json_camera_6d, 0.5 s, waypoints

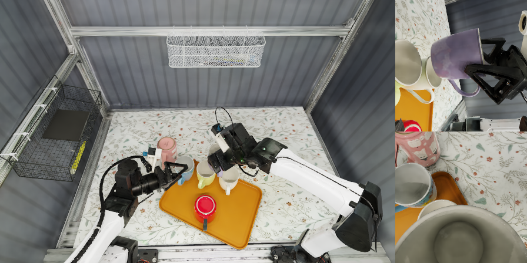R 84 89 781, -36 11 93, 82 -43 37, 88. L -59 143 736, 88 -22 42, 28 -47 -84, 97. Camera 882, -1 -63 -78
{"right": {"position": [0.084, 0.089, 0.781], "rotation": [-0.442, -0.894, -0.069, 0.820, -0.434, 0.373], "gripper": 0.088}, "left": {"position": [-0.059, 0.143, 0.736], "rotation": [-0.386, -0.852, 0.353, 0.280, -0.473, -0.835], "gripper": 0.097}}

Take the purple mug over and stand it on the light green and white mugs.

{"right": {"position": [0.089, 0.102, 0.787], "rotation": [-0.472, -0.881, -0.017, 0.816, -0.444, 0.371], "gripper": 0.047}, "left": {"position": [-0.059, 0.143, 0.736], "rotation": [-0.385, -0.853, 0.352, 0.281, -0.472, -0.836], "gripper": 0.097}}
